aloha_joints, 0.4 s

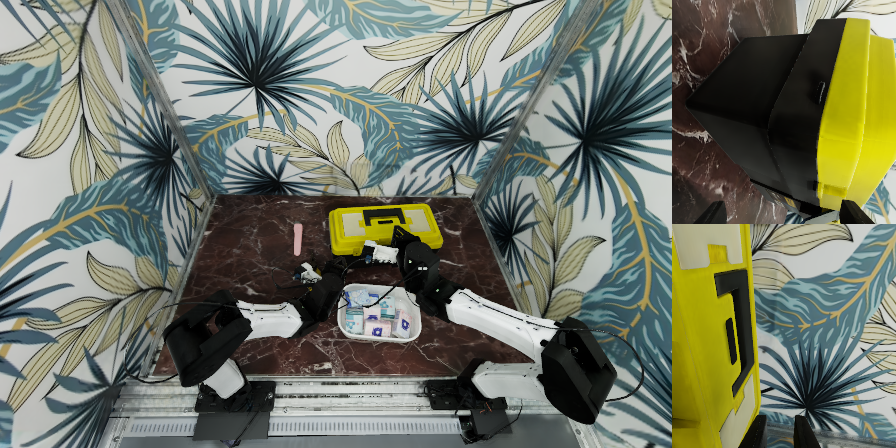R joints 38 74 40 23 33 -84, 371 -132 248, 98 8 -18, 18 2 98, 14. L joints -52 91 35 33 -30 -101, 319 30 127, 88 -32 -36, 34 -14 93, 63. Camera -109 59 880, 63 -2 -78, -1 -100 2
[-0.914, 1.595, 0.614, 0.570, -0.526, -1.763, 0.70, 0.664, 1.296, 0.706, 0.393, 0.582, -1.471, 0.16]

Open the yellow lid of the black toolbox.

[-0.911, 1.597, 0.618, 0.569, -0.524, -1.765, 0.68, 0.656, 1.304, 0.710, 0.358, 0.563, -1.457, 0.15]
